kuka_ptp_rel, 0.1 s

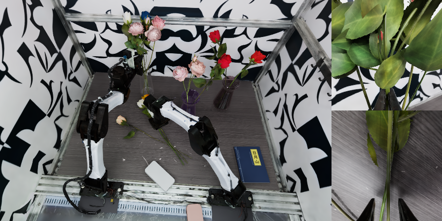R joints 47 142 125 -68 0 9, 347 62 24, 7 6 -100, 61 -79 0, 31. L joints -7 123 86 49 14 -6, 614 173 287, 90 -39 18, -41 -91 6, 3. Camera -121 -2 928, 54 3 -84, 6 -100 1

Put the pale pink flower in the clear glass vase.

R: GRIP(30.2)
L: PTP_REL {A1 -0.03, A2 0.03, A3 0.08, A4 -0.06, A5 -0.04, A6 0.01}
L: GRIP(0.0)
